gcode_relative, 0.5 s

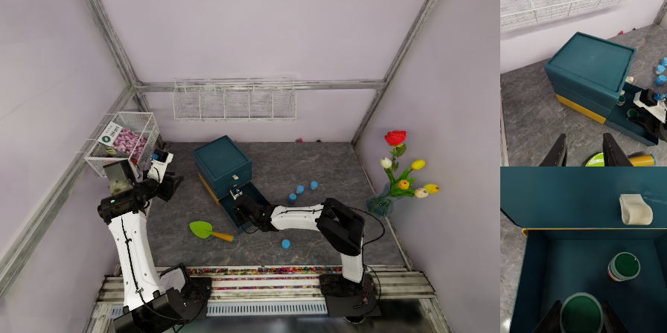R 302 105 70, 62 41 -67, 56 -83 1, 32. L 281 306 330, 75 -42 -51, -48 -88 1, 34. Camera -126 70 891, 62 -2 -78, -2 -100 1

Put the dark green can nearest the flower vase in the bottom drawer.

T1 G91 G1 X14.0 Y9.4 Z-27.2 A-0.4 B0.6 C0.0 S26.3
T2 G91 G1 X0.0 Y0.0 Z0.0 A0.0 B0.0 C0.0 S34.1
